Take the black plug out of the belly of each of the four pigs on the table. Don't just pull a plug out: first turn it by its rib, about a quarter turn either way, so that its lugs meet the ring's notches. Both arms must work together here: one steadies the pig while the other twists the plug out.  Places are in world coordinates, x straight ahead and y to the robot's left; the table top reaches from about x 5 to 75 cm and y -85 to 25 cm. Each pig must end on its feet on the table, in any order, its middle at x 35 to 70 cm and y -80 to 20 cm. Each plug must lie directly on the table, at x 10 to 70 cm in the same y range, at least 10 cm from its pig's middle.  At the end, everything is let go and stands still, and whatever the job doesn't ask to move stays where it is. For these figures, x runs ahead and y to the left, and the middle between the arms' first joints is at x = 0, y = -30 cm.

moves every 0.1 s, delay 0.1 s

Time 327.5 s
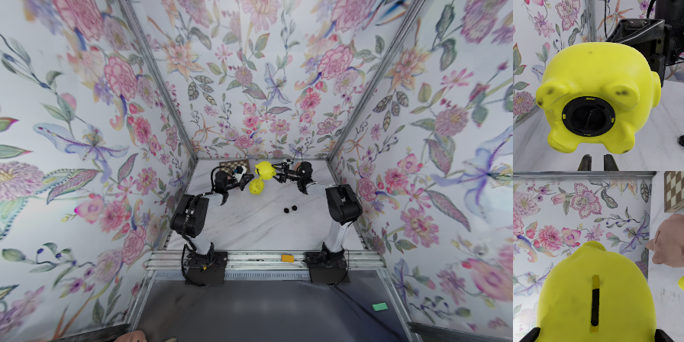C550 R523666390404501530501600498075 L497667382589502545545506411009

L510491507507503501500
L508490505517502506500
L506491503527501511500
L505492502524501509500
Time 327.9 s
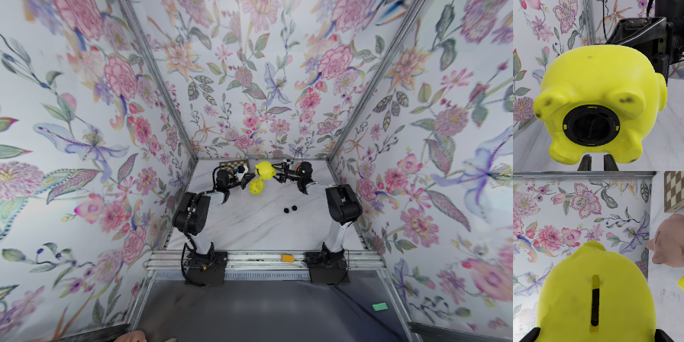C550 R523666390404501530501600498075 L499667383590502544543520412009

L505492502518501506500
L504492502511501503500
L504492502508501502500
L504492502506501501500
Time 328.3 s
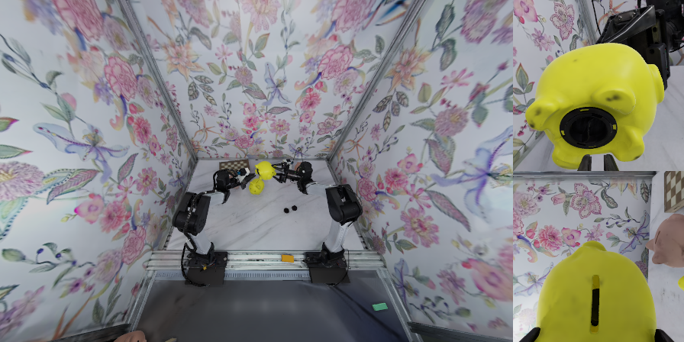C550 R523666390404501530501600498075 L499667383590502544542529414009

L504492502505501500500
L504492502504501500500
L502494502
L501496501
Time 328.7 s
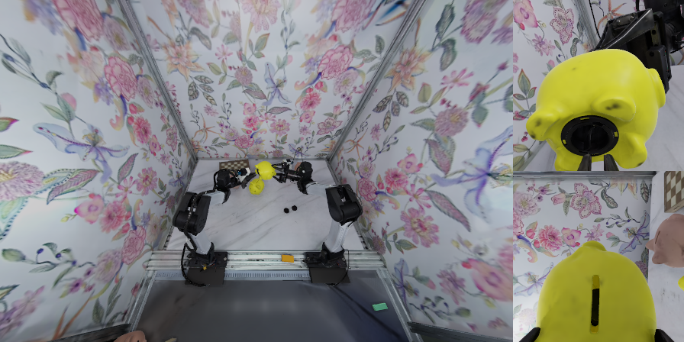C550 R523666390404501530501600498075 L500665384590500544541532415009

hold
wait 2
R498500499 L500501499
R495500497500499501490 L500501498
R493500496500498501490 L499502498
